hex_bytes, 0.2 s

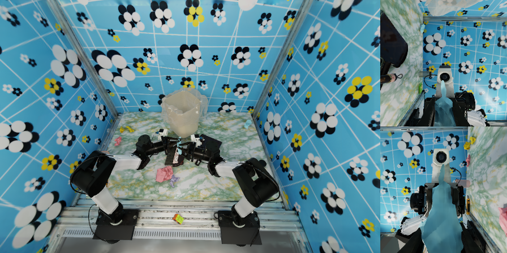R -66 665 408, -96 1 28, 1 100 -3, 44. L -69 668 456, 94 3 35, 2 -100 3, 23. Camera 874, -1 76 65, 100 1 0

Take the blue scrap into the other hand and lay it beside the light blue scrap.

7F580D7FC80080080091480080080080080080076B
